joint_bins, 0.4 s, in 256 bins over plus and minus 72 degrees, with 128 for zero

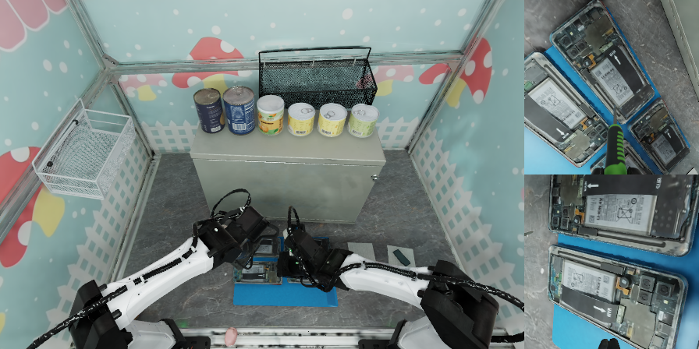R joints 53 89 46 -8 -9 54, 217 15 77, 27 57 -77, 11 -82 -57, 0. L joints -48 79 65 -53 -12 -98, 241 97 158, 40 -14 -91, 72 -56 41, 12. Camera -91 35 908, 62 3 -78, 2 -100 -3

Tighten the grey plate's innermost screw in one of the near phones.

132 132 112 156 133 115 0 138 144 145 105 141 129 0
